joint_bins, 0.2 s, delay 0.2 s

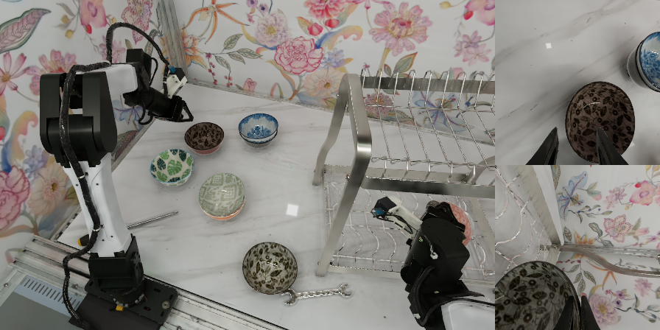R joints 26 73 12 50 43 -83, 331 -270 158, 95 -28 -15, 14 -4 99, 8. L joints 22 113 86 -39 30 21, 461 396 111, 51 -34 -79, -18 -94 29, 38. Camera -130 -29 717, 60 24 -76, 34 -94 -2

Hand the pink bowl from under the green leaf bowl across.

122 147 144 127 123 131 0 128 128 128 127 128 127 103
